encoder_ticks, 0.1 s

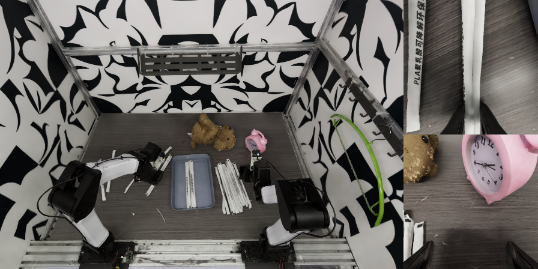R joints 3 89 19 34 4 1, 352 -297 31, 81 -3 -59, -1 -100 3, 84. L joints -25 100 57 -35 -1 -3, 296 163 14, 17 -7 -98, -38 -93 0, 15. Camera -144 -61 894, 63 0 -78, 0 -100 -1
2083,3062,2264,2440,2097,2061,84,1767,3183,2698,1655,2033,2010,15

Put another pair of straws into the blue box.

2083,3062,2264,2440,2097,2061,84,1744,3140,2782,1506,2022,1947,14
